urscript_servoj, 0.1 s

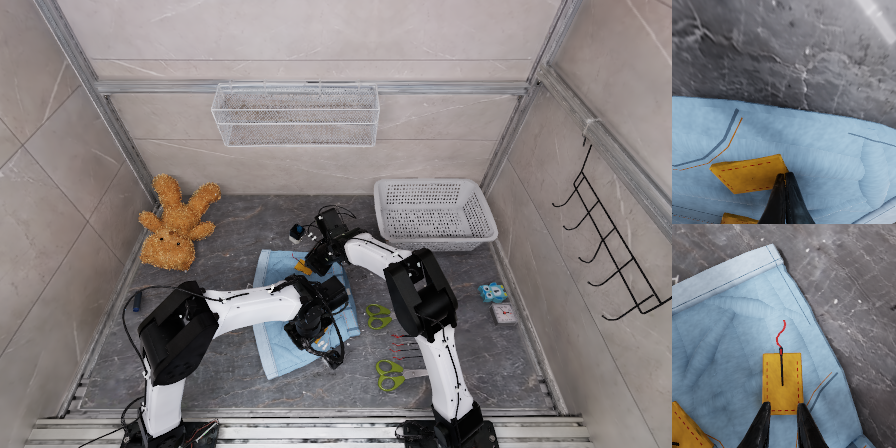R joints 32 127 92 -23 -17 -24, 439 17 52, 29 51 -81, 86 -50 -1, 21. L joints -54 114 77 -51 -5 87, 229 13 26, 10 3 -99, -63 78 -4, 0. Camera -120 -49 883, 65 -1 -76, -1 -100 1
servoj([0.5500, 2.2123, 1.6133, -0.4074, -0.2923, -0.4136]) # right
rq_move(196) # right
servoj([-0.9342, 1.9842, 1.3388, -0.8865, -0.0825, 1.5199]) # left
rq_move(255) # left

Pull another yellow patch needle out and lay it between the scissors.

servoj([0.5653, 2.2687, 1.6647, -0.3999, -0.2892, -0.4106]) # right
rq_move(194) # right
servoj([-0.9323, 2.0271, 1.3246, -0.8450, -0.0908, 1.5318]) # left
